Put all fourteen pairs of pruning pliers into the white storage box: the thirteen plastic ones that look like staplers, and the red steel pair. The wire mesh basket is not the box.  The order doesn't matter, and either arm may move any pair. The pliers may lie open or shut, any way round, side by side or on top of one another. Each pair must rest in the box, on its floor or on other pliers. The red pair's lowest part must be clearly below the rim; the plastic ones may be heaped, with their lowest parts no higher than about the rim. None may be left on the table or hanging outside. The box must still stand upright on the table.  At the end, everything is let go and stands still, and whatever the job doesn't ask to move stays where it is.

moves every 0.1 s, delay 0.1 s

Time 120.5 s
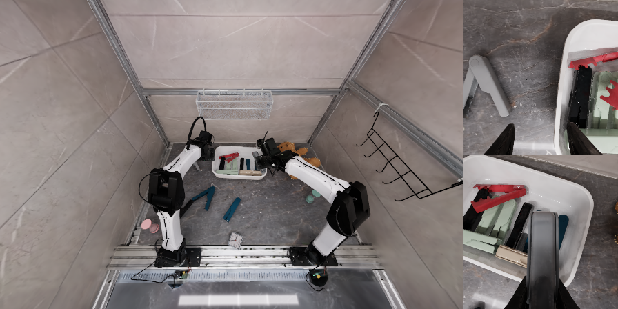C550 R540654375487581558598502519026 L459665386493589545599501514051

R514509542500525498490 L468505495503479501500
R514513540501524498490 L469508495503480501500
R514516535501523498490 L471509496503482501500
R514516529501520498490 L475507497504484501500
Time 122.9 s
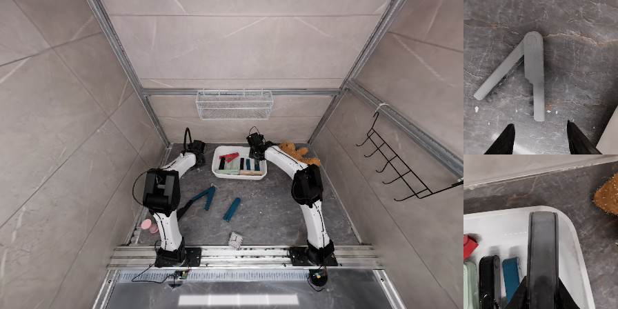C550 R543669396514580558597500477026 L444676383476588542588501548051

hold
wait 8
R495507496 L498508504
R491513493 L495517508
R492524493500501500490 L492527513
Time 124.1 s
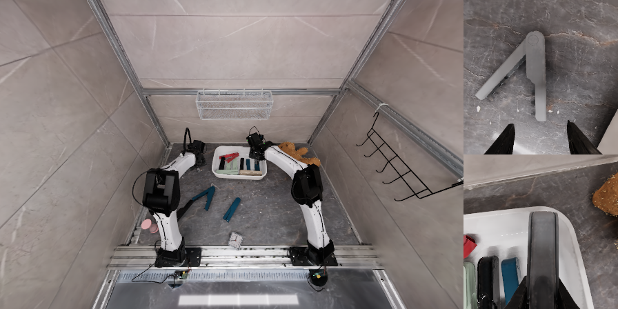C550 R543670396514581558597499477026 L443676384476587542587501549051

R494532494 L492538517
R494531496 L493547518
R496530499 L496549517497503500500
R497522500502502502490 L499540515499503500500
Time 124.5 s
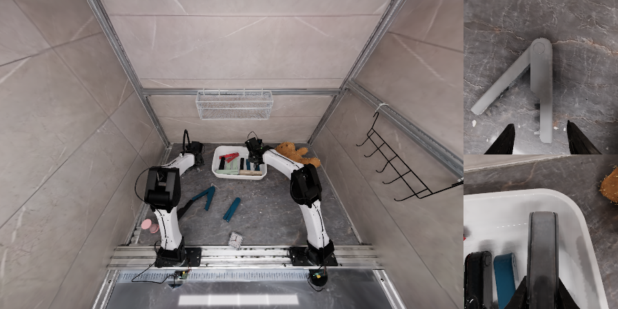C550 R543680394515581556597498477026 L439685387474588541587502550051

R496516501502502502490 L501530514500503499500
R496509501502502502514 L503520512501503499460
R497506500502502501511 L504517509500503499460
R498505498501501501510 L504515507500503499467
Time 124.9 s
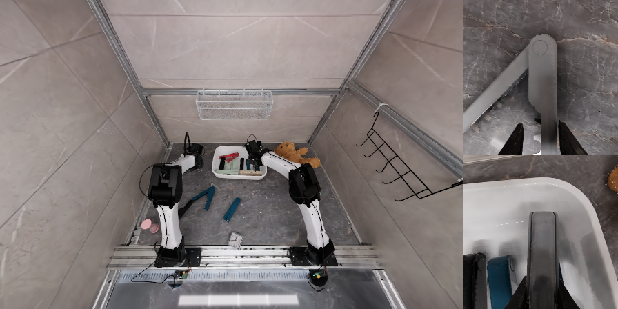C550 R542681395515581557597499476037 L439688389474587542587502550017

R498506497 L504516507499503499484
R498506496 L504515506499503499484
R499506495 L504516506499502499485
R498498493 L504503504
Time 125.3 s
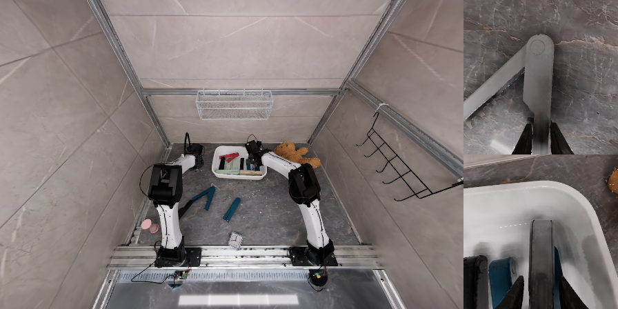C550 R542682395515581557597499476036 L439688390474586543587502549017

R497488492 L504491501
R496475491 L505478499498502499490
R498465489 L506464499
R499456486 L510455498500503500490
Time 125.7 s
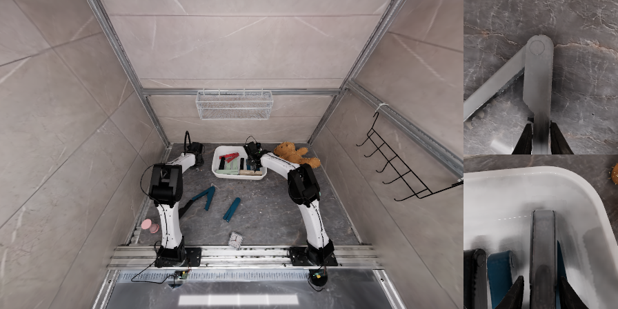C550 R541683392515582555597498476036 L439685391475587542588502548017

R499446485503501501500 L514447497501504500490
R499443482504502502500 L520444496503505500490
R499446478503503502500 L527443496504506501490
R501455473501503502506 L535448496504507501490
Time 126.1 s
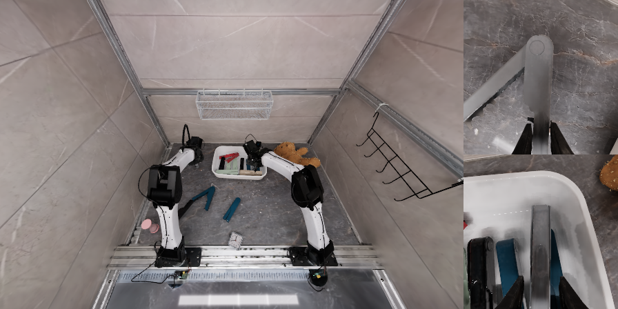C550 R540673387515581556597498476036 L442673392476587544589501546017

R504464469500504502506 L538454495503507501490
R506472465499504501506 L539460494503506502490
R508477463498504501500 L539463493503505502490
R507480463498504501505 L540467493504504503490
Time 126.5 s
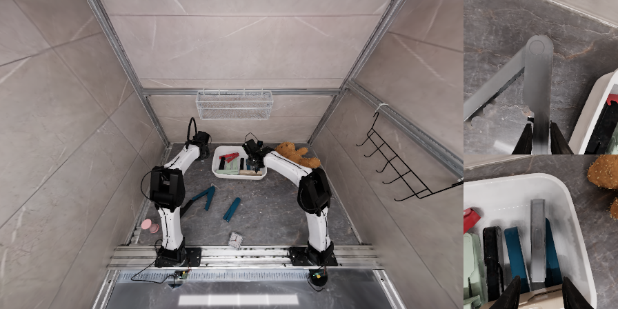C550 R540667377516582554596499473045 L457664391480586547593501537016

R508481463499504501500 L541469494505503502490
R508483463499504501505 L541474495506503502490
R509484463499504501500 L541478495505503502490
R508486464500505501500 L541481496505503503490
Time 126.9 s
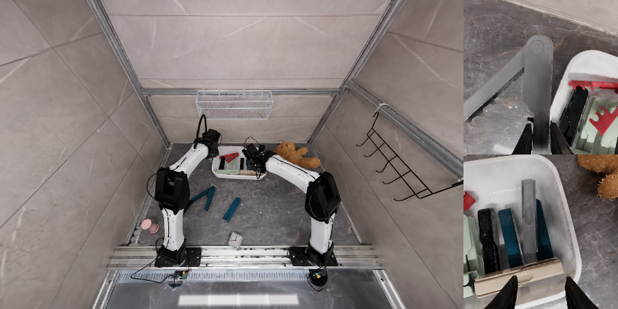C550 R540665368517584552596499471050 L469659390483584551595501531016

R509488463499505501500 L542483497505503503490
R509489463499505501500 L542490498504503503490
R509490463499505501500 L542497497503502503490
R510491464499505501500 L541501497502502503490
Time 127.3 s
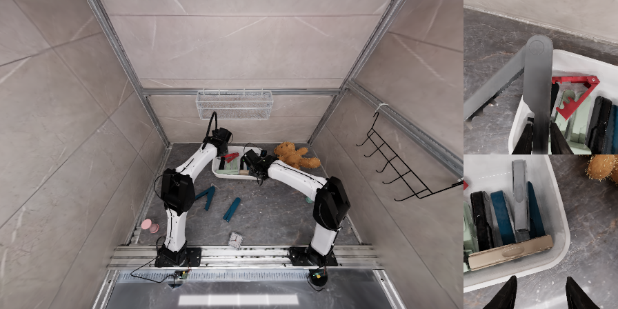C550 R541665356518585550595499467050 L485654390486581557597499525016

R510492464499505501500 L541501497502502503490
R510494464499505501500 L542501498503503503490
R510495464499505501500 L541502498503503503490
R510496464499505501500 L541506497503503503490
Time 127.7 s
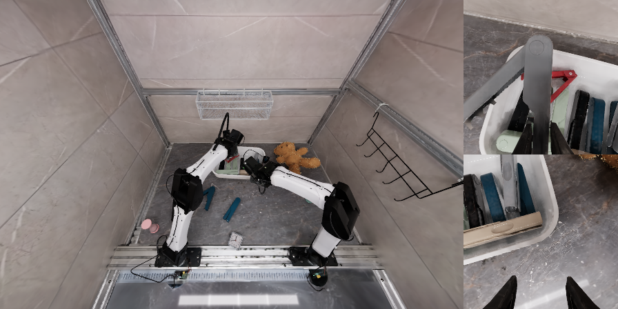C550 R542666347518586548594499465050 L498654390489579560598499520016

R511496464499505501500 L541509497503502503490
R511498465499505500500 L541512497504502503490
R511499465499505500500 L541513497504502503490
R511500468499505500500 L537513497504502503490
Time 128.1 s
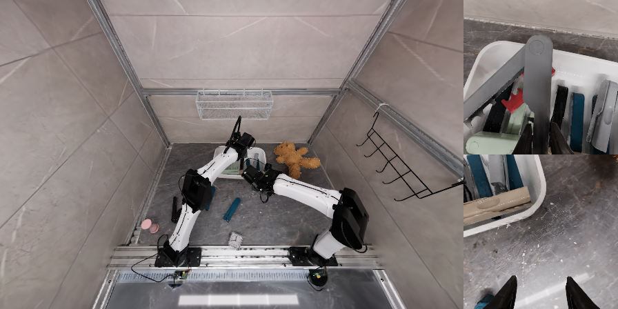C550 R543668335519587546592500462050 L513659389491578562599501514016

R511500471499505500500 L533511499504501502490
R511499476500504500500 L526509500504501502490
R509496484500503500500 L516504501504499501490
R509496486 L513504500503499501490
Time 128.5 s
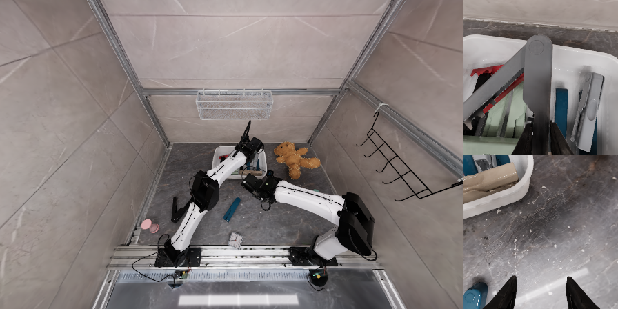C550 R543670329520587544592500460050 L520663389492577563599501511016

R508495488 L513503501503499501490
R509496487500502499500 L515503501504500501490
R508495489 L515505498503500501490
R508495490 L513506497
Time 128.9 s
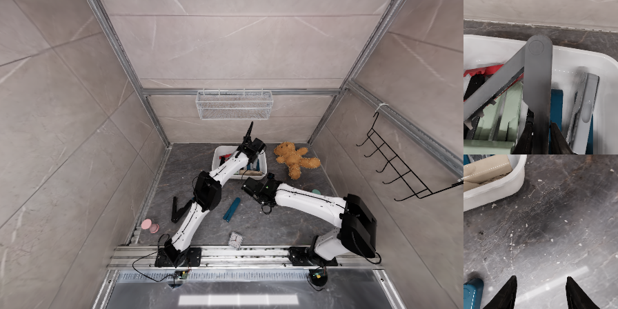C550 R544671326520588544591500458050 L523664389493576564599501510016

R508495490 L513505499
R508495490 L513504501503499501490
R508495490500501500500 L512503500503499501490
R508494493 L509502498503499501490
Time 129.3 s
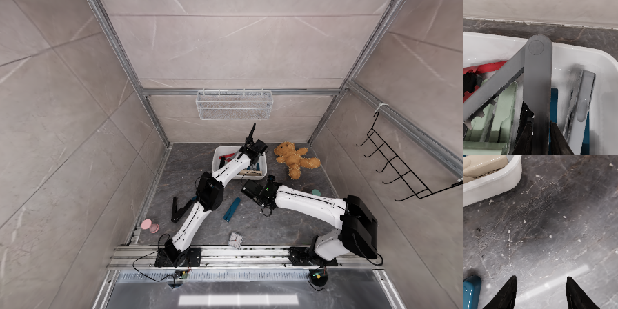C550 R544672324520588544591500458050 L526666390493576565600501510016

R507493495 L505502497
R506493496 L504501498
R506493496 L503501498
R506493496 L503501498
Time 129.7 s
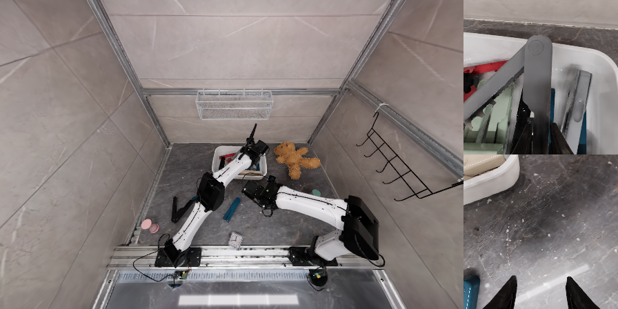C550 R544672324519588544590501457050 L527666389493575565600501510016

R506494496 L503501498
R505497497 L503502498
R504500497 L502502499
R503501498 L500503499
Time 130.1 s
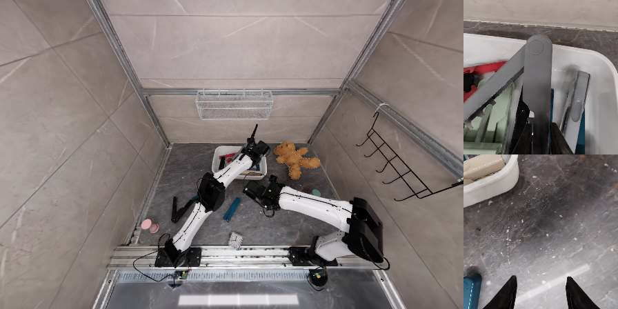C550 R545670323520588544590501457050 L528665389492574567599501510016

L499502500
L499503500
hold
hold
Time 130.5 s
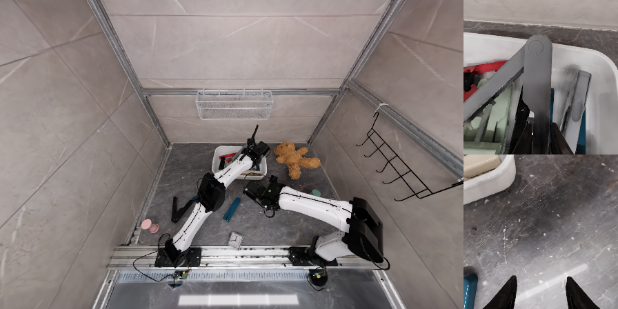C550 R546671323520588544590500457050 L527666389492574567599502511016

L502512501496501500490
L503524502493502500490
L503534502490503500490
L501538499488504499490
L500528497490503498490
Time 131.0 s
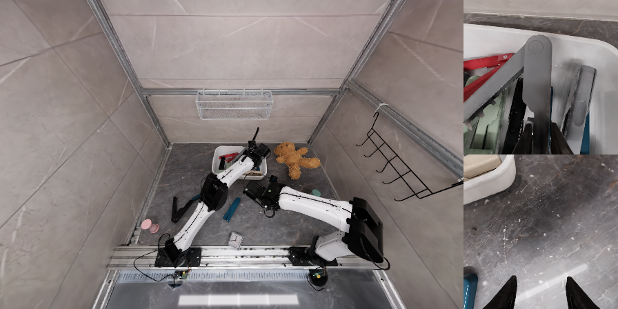C550 R546671323520588544590500457050 L529676389492578562600504509016

L498518499494502498490
L498508500496501498514
L498506499497501498511
L498505499496501498509
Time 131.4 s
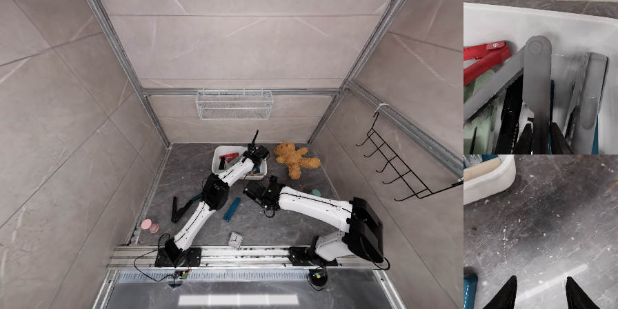C550 R546670323520588544590500457050 L529679389492579560600504508027

L498504499496501498500
L499499500497501498500
L498499500498501498500
R496500500 L498487497
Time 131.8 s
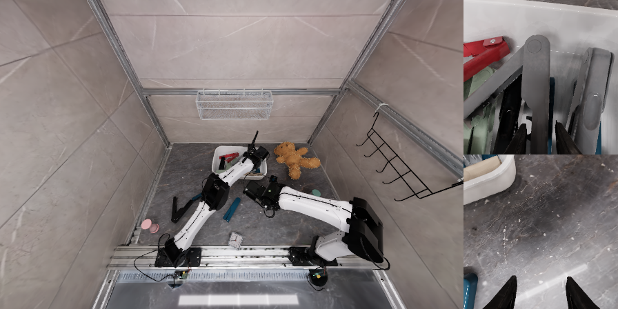C550 R546670323520588544590500457050 L529680389493580559600503508027

R493501499 L499476492
R489501498501501500500 L496464485
R486502498 L494451481
R483503499 L485448475501502498500
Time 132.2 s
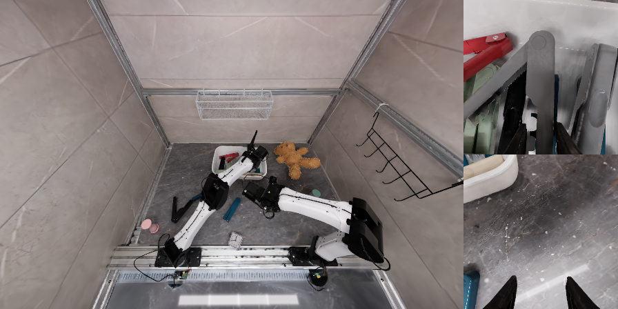C550 R543671322519587545591501458050 L526677386492582556600505508027

R483503499499503499500 L478449470501504497500
R483503498499503499500 L474458468501506497506
R484503498499503499500 L475465473503507496506
R485503496499503499500 L476473477504508496507
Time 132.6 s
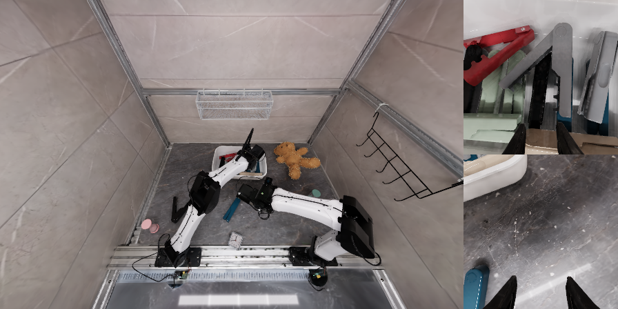C550 R538671321519587545590502457050 L518669375493584554600506504032

R485504497499503498500 L473478479504508496500
R485504497499503498500 L472479480504509496505
R485504497499503498500 L472478480504509495500
R486504496499503498500 L472478480504510495505
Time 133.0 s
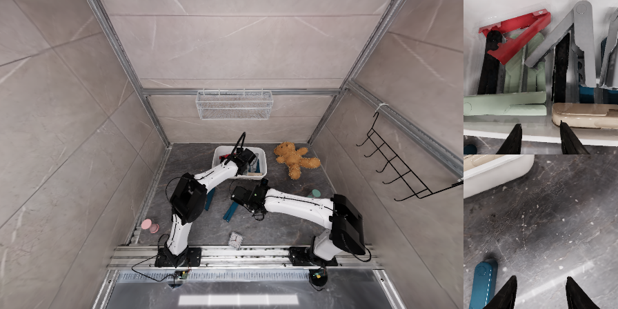C550 R533672320520587544590502455050 L506668366496585552600506498038

R486504496499503498500 L473480480504510495500
R485505496499503498500 L473482479504511496505
R486505496499503498500 L473484478503511497500
R486505496499503498500 L472485477503511497505
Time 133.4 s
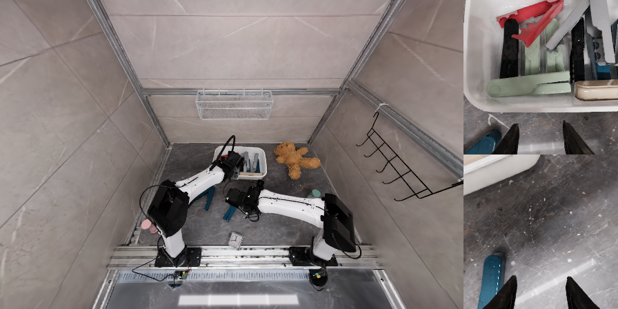C550 R527672318520587544589503454050 L494666358502586552599503490045

R486505496499503497500 L472486477503511497500
R486505496499502497500 L471487476503512497505
R486506496499502497500 L472488475502512498500
R488506495499503497500 L472489475502513498500
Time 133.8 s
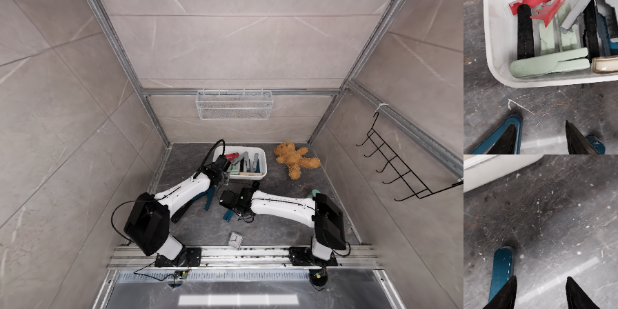C550 R522673317520587544588503453050 L483665351506586551599502484050

R487506496499503497500 L472491474502513498500
R487506496499503497500 L471494473502513499500
R487506495499503497500 L471496472501513499500
R488507495498502496500 L471498472501513499500
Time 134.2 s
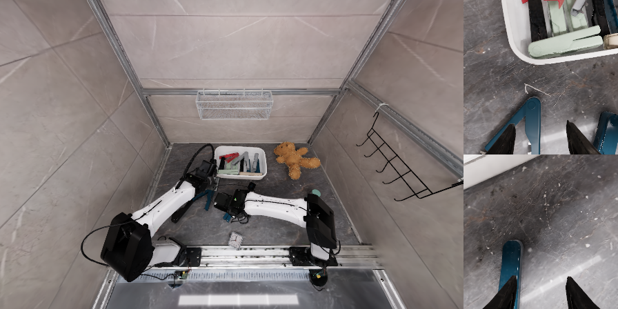C550 R516674316521587544587504451050 L470664342511586551597502476050

R488507495498502496500 L471501470500513500500
R489507495498502496500 L472504468499514500500
R489507494498503496500 L473505468499515500500
R489507494498503496500 L473507467498515500500
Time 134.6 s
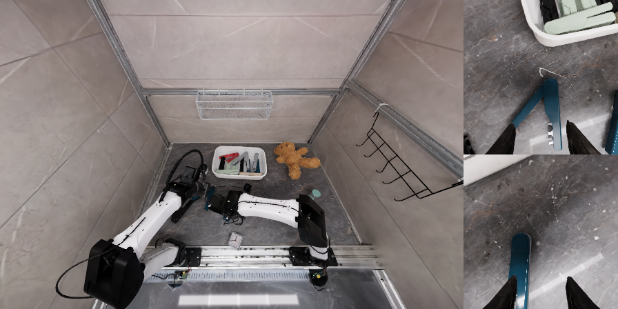C550 R512674315521587544587504450050 L460665335514586549595502470050

R488508494498503496500 L474509467498515500500
R489509493498502496500 L476511466499515500500
R489509493498502496500 L477513466499516499500
R489509493498502496500 L478514467499516499500
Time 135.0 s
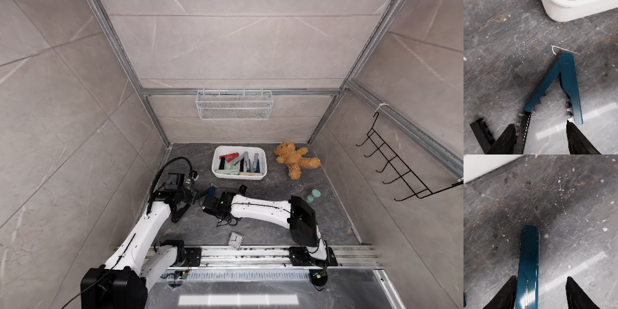C550 R506675314522587544586505449050 L447668327516587547594502465050

R489508494498502496500 L479514468499517499500
R491509494497502496500 L483514470500517499500
R493509494497502495500 L488513473500516499500
R495509494497502495500 L494510477501515498500
